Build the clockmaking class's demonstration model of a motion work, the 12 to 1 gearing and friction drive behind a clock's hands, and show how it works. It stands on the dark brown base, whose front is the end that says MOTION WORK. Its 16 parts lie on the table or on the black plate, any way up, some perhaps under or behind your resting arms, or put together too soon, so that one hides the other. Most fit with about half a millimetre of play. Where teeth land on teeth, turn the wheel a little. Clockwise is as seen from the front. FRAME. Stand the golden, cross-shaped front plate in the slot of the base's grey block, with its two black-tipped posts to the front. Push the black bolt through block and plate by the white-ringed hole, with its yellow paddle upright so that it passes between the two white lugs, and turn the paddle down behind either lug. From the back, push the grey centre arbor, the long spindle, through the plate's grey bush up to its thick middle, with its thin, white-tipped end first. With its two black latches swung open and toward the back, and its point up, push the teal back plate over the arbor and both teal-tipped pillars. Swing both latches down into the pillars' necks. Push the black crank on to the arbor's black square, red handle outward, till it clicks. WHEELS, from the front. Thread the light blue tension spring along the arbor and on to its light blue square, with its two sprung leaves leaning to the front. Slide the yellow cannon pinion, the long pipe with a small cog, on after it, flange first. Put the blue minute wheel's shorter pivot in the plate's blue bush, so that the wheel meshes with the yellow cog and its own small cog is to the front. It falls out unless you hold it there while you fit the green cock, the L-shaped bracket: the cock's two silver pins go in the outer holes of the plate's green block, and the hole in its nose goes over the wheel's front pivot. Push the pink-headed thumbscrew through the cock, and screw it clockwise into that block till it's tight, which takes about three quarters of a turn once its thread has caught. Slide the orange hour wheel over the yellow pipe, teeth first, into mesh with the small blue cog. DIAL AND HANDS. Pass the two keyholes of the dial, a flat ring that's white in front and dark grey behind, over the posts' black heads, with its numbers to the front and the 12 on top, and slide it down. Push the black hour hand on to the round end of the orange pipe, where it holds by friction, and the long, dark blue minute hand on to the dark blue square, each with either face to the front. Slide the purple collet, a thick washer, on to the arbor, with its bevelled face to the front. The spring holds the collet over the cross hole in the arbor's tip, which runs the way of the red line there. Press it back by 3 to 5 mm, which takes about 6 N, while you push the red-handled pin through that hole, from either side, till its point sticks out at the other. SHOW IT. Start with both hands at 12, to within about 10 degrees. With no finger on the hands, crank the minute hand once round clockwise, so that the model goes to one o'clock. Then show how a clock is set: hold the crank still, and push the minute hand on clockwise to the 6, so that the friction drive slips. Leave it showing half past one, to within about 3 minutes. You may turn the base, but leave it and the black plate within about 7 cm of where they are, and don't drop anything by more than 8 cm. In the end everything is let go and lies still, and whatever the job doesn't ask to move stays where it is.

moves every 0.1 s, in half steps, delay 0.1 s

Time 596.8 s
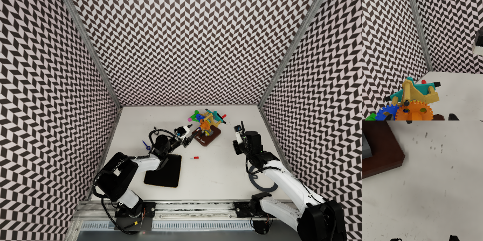C551 R581683363498564577593472525039 L514655362583484554556522420045

R548530469482520507500 L472472442494518494500
R550532464482520507500 L472480438492520495500
R557530460481524509500 L467478428492522495500
R548528465484520507500 L474482440492518497500
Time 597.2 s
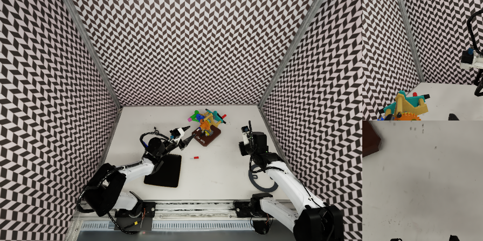C551 R592686359508569572596476513039 L510646352586478545550521416045

R539528461482520507500 L474486438492518497500
R541530457483520509500 L471496432490520499500
R551530452481526511500 L466498422490522499500
R541528459485522509500 L474500438492518499500
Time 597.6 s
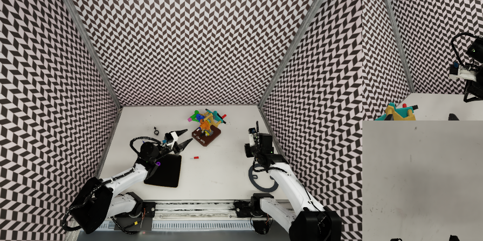C551 R599688355513573567597478504039 L507640343588473538544521413045

R539530451483524511500 L485510463490512503500
R546532441481528513500 L495528488486508505500
R542530443483526513500 L498534498484504507500
R544532435481530515500 L496530500486502507500
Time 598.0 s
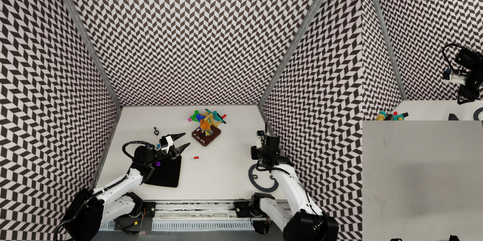C551 R609690348522577559598482488039 L505637337590471532539521410045

R539536429479532518500 L496528500488502507500
R528532438481526515500 L496526500488502505500
R527534430481530517500 L496520498492502505500
R527534424481532519500 L498512498
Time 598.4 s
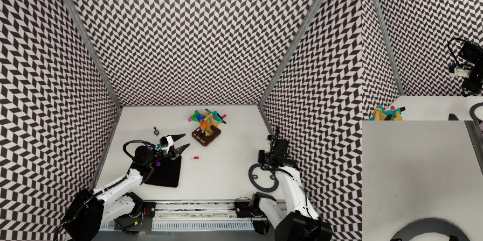C551 R615692341526582552596485475039 L505640337591474532538518409045

R517530435483526517500 L498504498
R515530429483530519500
R511532423481532521500
R514532409482540525500
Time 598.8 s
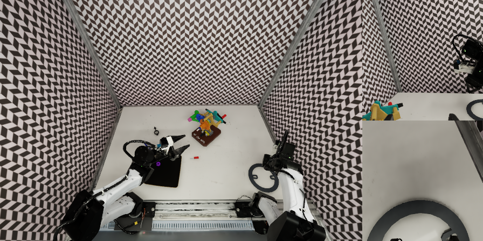C551 R621695331529586541591489459039 L504641337591475532537517409045

R511532401482544525500
R497534402482542529500
R487532407484542529500
R481528431486528525500
